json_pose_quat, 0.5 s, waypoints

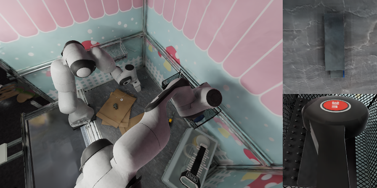R 664 -118 428, 26 44 -86, 94 8 33, 21. L 503 318 90, 9 1 -100, 7 -100 0, 55. Camera 232 -302 1087, 25 44 -86, 87 -49 0
{"right": {"position": [0.664, -0.118, 0.428], "rotation": [0.044, -0.627, -0.733, -0.261], "gripper": 0.021}, "left": {"position": [0.503, 0.318, 0.090], "rotation": [0.001, -0.998, -0.036, -0.045], "gripper": 0.055}}

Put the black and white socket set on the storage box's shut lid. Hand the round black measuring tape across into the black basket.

{"right": {"position": [0.664, -0.117, 0.417], "rotation": [0.044, -0.620, -0.741, -0.253], "gripper": 0.000}, "left": {"position": [0.508, 0.316, 0.091], "rotation": [0.005, -0.998, -0.030, -0.050], "gripper": 0.054}}
